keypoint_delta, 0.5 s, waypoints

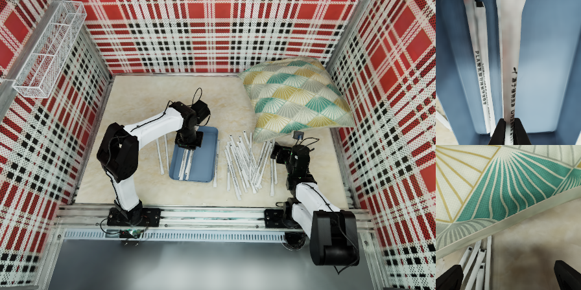R 284 870 468, 5 48 88, 99 9 -11, 87. L -115 864 458, 1 100 1, 99 -1 -15, 7. Camera 944, -1 88 48, 100 1 0

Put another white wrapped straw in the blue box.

R500500500 L510543501491500496499499494
